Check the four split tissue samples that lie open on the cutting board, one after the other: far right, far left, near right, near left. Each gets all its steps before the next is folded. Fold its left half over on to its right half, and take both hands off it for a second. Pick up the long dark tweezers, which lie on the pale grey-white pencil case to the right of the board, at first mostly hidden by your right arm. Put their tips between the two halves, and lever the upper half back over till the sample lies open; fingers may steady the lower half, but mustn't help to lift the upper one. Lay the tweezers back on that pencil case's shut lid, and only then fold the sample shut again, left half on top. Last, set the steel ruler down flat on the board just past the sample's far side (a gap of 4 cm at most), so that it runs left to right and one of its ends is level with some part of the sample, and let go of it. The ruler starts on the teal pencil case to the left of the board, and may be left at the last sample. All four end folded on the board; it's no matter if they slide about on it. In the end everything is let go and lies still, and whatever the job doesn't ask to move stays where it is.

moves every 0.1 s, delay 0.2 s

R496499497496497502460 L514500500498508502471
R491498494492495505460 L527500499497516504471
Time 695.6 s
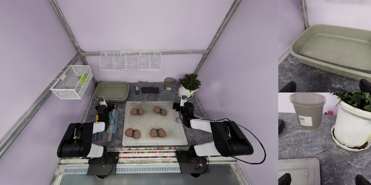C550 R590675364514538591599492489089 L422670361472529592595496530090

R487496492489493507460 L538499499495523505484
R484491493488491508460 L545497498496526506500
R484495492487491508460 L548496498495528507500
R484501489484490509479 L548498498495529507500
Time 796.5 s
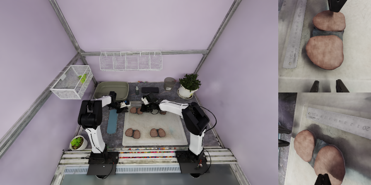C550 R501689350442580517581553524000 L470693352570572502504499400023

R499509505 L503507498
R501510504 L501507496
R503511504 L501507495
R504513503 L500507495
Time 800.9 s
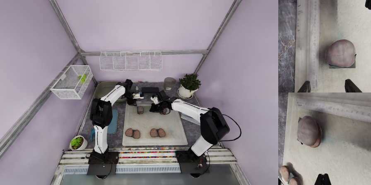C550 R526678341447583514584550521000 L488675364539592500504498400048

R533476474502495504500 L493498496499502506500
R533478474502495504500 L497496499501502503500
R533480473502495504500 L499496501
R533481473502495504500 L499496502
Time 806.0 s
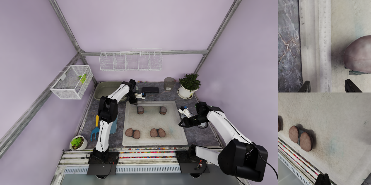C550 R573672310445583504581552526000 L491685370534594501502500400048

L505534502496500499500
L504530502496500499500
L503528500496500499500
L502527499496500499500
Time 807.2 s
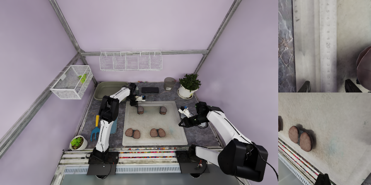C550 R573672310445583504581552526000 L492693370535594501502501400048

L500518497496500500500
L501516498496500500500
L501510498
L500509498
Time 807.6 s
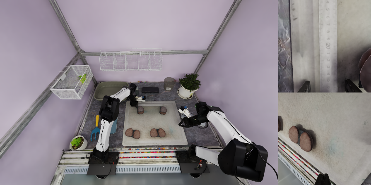C550 R573672310445583504581552526000 L492695370536593500501499400048

L499509498
L499509498
L499509498
L499509498498500501462
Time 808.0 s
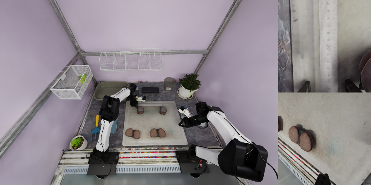C550 R573672310445583504581552526000 L492695370536593500501499400048

L499509498498500501462
L498508496497500502480
L497508495497500502487
L497508495497500502487
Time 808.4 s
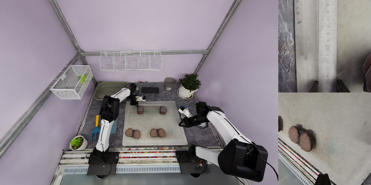C550 R573672310445583504581552526000 L493695371537593501501500400024

L497508495497500502487
L497508495497500502490
L497508495497500502490
L497508495497500502490
L497508495497500502490
L497508495497500502490
L497508495497500502490
L497508495497500502490
L497508495497500502490
L497499495497500502490
L497490495497500502490
L510485496497500502490
L524480497498500502490
L524480498
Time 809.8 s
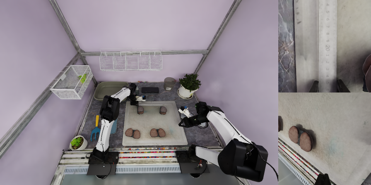C550 R573672310445583504581552526000 L493695371537593499502498400024

L529482499
L527484501
L526485506502497501490
L517486507503497501490
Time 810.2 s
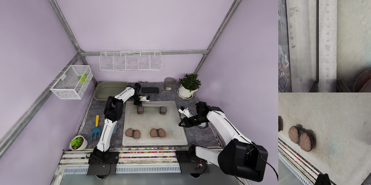C550 R573672310445583504581552526000 L503694369536593495499495400024

L514486506503497501490
L513485505503498501490
L514485507504498500490
L513486506504499500490
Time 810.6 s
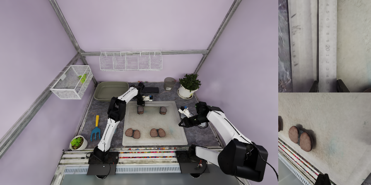C550 R573672310445583504581552526000 L509694370535593495501495400024

L511486505503499500490
L509486505503499500490
L509486505503498500490
L509486504503498500490
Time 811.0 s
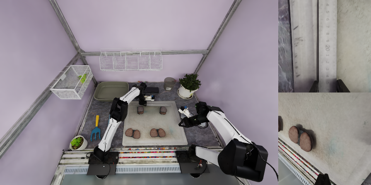C550 R573672310445583504581552526000 L513694370536593495501495400024

L508486505504499501490
L506487505504499500490
L503487505504499500490
L500487505504499500490
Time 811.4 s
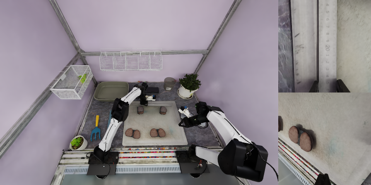C550 R573672310445583504581552526000 L515694370536593495501495400024

L500487505504499500490
L500487505504499500490
L500487505503499501490
L500487505503499501490
L500488504503499500490
L501495501
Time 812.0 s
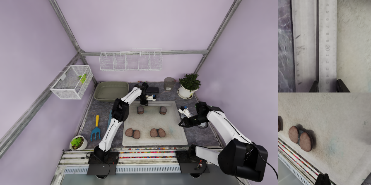C550 R573672310445584504581552526000 L515692371534594497502496400024

L501498499
L501497499
L501497499
L501496499
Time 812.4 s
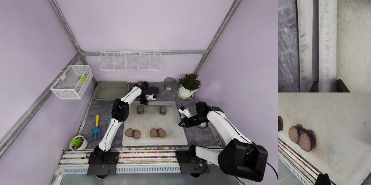C550 R573672310445584504581552526000 L515692371534594498503497400024

L502494501
L502494500
L502494500
L501494500
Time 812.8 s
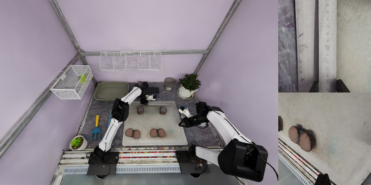C550 R573672310445584504581552526000 L515692371534594497503496400024

L501495501
L501498501
hold
hold
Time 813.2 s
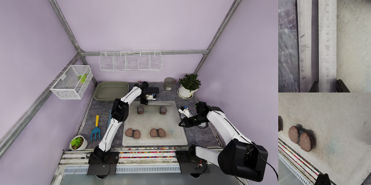C550 R573672310445584504581552526000 L515691371534594498502497400024

hold
L501508500
L501515500
L501518500
L500518499
L500513501
L498511500
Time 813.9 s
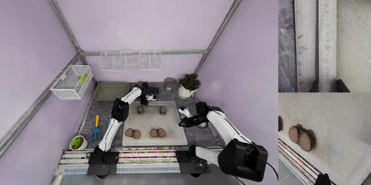C550 R573672310445584504581552526000 L516694371536593498502497400024

L496509499500500502515
L496509499499500502515
L495508498499500503512
L495507499
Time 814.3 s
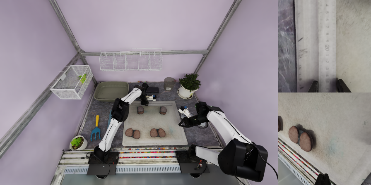C550 R573672310445584504581552526000 L516695371537593498502497400038

L496507499
L496507499
L496496499
L496485499
L497471497500499499500
L498461493500499497500
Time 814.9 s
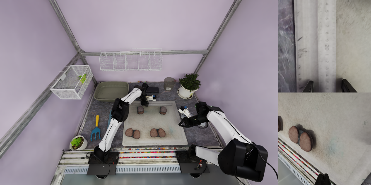C550 R573672310445584504581552526000 L516694371536593498502497400038

L498456488500498495500
L499462488500498495500
L499469478499498493484
L499478468498497493484
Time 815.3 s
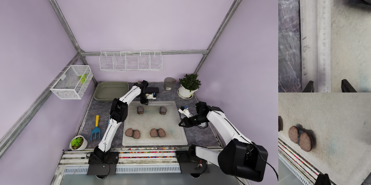C550 R573672310445584504581552526000 L515683369538593500503499400038

L500481460498497492492
L506481476501497492500
L510483478503498490500
L509491475503497489500
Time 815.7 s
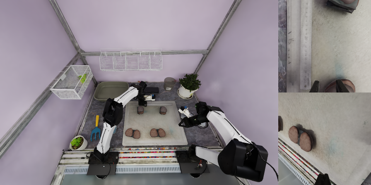C550 R573672310445584504581552526000 L512678357540592498505496400023

L503499462501497490500
L507495474502497491500
L510492477504497489500
L510492476504496488500
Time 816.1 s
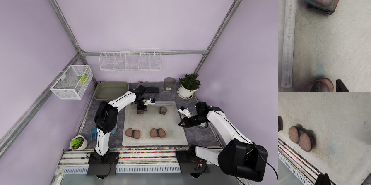C550 R573672310445584504581552526000 L510678345544590499506495400023

L505498464502496489500
L507495475502497490500
R492503499 L509493477503497489500
R483506497 L508494475503496489500
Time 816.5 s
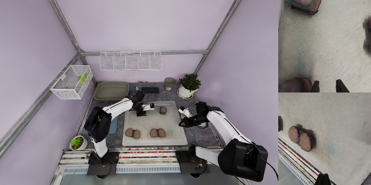C550 R573672310445584504581552526000 L510678333551586502509497400023

R477508496 L505498464502496489500
R481508495 L508495473502497491500
R482507498501503501500 L508494476502497490500
R480508499501504501500 L507495475502496490500
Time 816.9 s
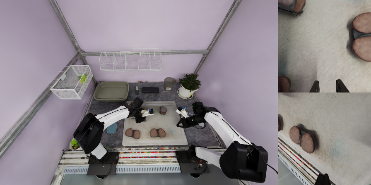C550 R568673309446584502581552528000 L509678322555583503510497401023

R476509497 L503499467501496490500
R481507498501503501500 L505497474502496492500
R484506501501504501500 L506495483502496492500
R486506502501504501500 L506496488503495493500
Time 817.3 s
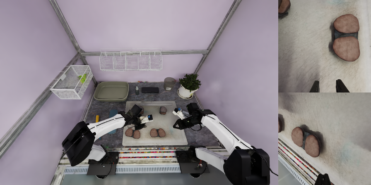C550 R561675307446584502581552527000 L508679310561579504511497401023

R487506500 L504498487502495494500
R489506500 L504498489502496495500
R492505500 L504497493502496495500
R493505500 L504498496502496495500
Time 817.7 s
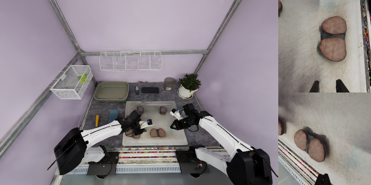C550 R557677307445584503581552526000 L509679304564577506513497401023

R494504500 L503499496501497496500
R495504500 L504498497501497496500
R495504500 L504498497502497496500
R495505500 L504498496502497496500
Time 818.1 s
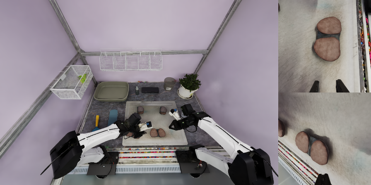C550 R555677307445583504581553525000 L508679301565575507514497401023

R496504500 L503498498502497497500
R498503500 L504497502502497497500
R500503500 L504497505502498498500
R500503499 L504498505501498498500
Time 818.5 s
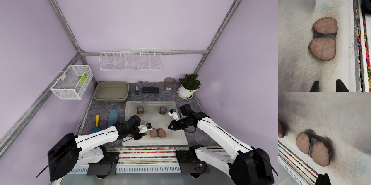C550 R554678307445584503582553524000 L508679299566574508515498401023

R500503499 L504499504
R500503499 L504498504
R500502500 L503499504
L502500503
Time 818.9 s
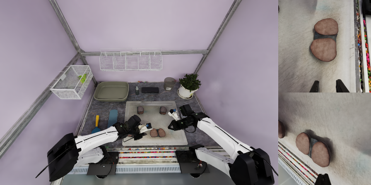C550 R554678307445584504582552524000 L509678299567573510516498401023

L501501501
L500502501
L500503500
L499503499
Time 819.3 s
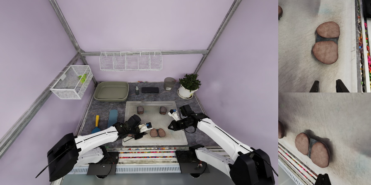C550 R554678307445584505582552525000 L510678300568572511517499401023

hold
hold
hold
R487507495 L502514498
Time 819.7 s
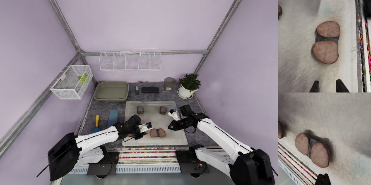C550 R554678307445584505582552525000 L509678300568573510517498401023

R475515491 L505527497500498500500
R467519489 L507535496
R474514498501503500500 L508526499501497499500
R483512508502505501500 L514515506503497496500
R489513512503506501500 L518509509504498495500
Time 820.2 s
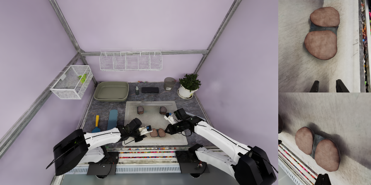C550 R545684300446584501581552528000 L509691297564576509518496402023

R493516509501505501500 L517510508503499496500
R495512507501503500500 L512506506503499497500
R496509508 L510500505503499497500
R497509507 L508497504502500497500
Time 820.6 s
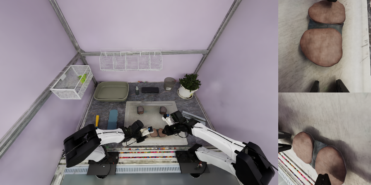C550 R543688301446584503582552525000 L512695298565575511519497402023

R498511505 L507498503
R499511504 L506500502
R500510504 L506499502
R502510505 L506497502
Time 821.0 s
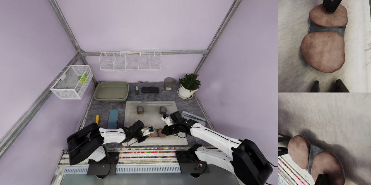C550 R543691302446584504582552525000 L514695299566574512519498402023

R503511505 L505497501
R503510504 L504497501
R504510503 L504497501
R504509502 L504497501
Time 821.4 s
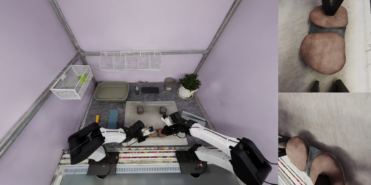C550 R542692302444583504581553525000 L514695299567574512519498402023

R504509502 L504497501
R505509502 L504497502
R505509502 L503497502
R505509502 L502498502
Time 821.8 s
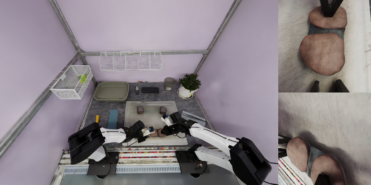C550 R542692303443582504580554526000 L515695299567574512519498402023

R505509502
R505509502
R505509502
R505509502 L506500500
R505509502 L512500500
R505509502 L514499500
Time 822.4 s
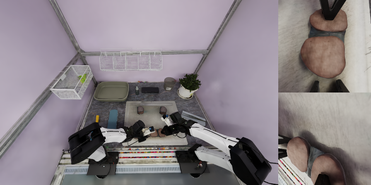C550 R542692303443582504580554526000 L515695299567573512519499402023

R505509502 L512498501
R505509502 L508490502
R505509502 L507484501
R505509502 L507477502
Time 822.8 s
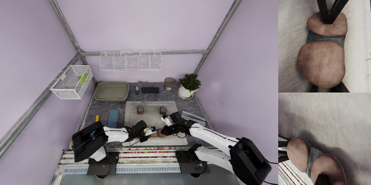C550 R542692303443582504580554526000 L518695299565575511519498402023

R505509502 L508469502502500497500
R505509502 L511462502502500496500
R505509502 L514458503503500495500
R505509502 L520459504503501495500
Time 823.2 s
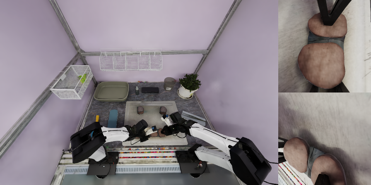C550 R542692303443582504580554526000 L518692299563577511520498402023

R505509502 L525459505503501494500
R505509501 L533461507503501493500
R506509501 L539463508503501492500
R506509501 L546471508503501491500
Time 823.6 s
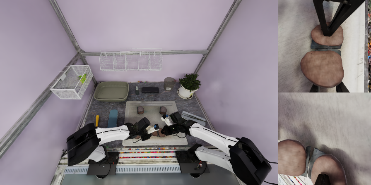C550 R542692303443582505580554526000 L522683301562578511520498402023

R506509500499500497500 L548484506502501494500
R514498499499501497500 L535499504
R522486499499501497500 L525504505
R531476501500501496500 L504496503
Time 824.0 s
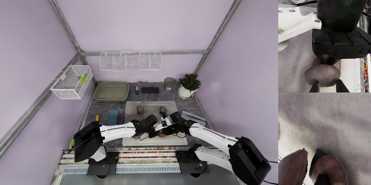C550 R542691303442581505579555526000 L537678303566574511518499402023

R534468501499499496500 L487489500
R532463500499497498500 L474484496
R521472497499496500500 L475485495
R521475497501490499540 L468492495
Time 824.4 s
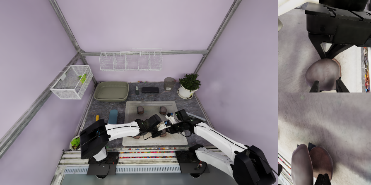C550 R554683307447584509583550523000 L536674302567573512519499402023

R524475499503485497540 L461502494
R527472506505483496525 L456507491
R531475510507481496500 L455505490
R535482507506479494500 L457503490
